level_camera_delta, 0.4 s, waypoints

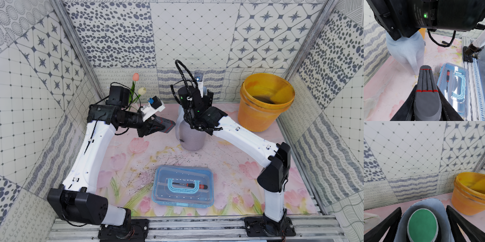R 71 514 587, 18 20 96, 98 1 -19, 78. L -80 555 435, 77 57 28, 34 1 -94, 26. Camera 885, 0 77 63, 100 0 0

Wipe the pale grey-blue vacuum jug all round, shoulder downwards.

R498489503501499499509 L500500500500500500487
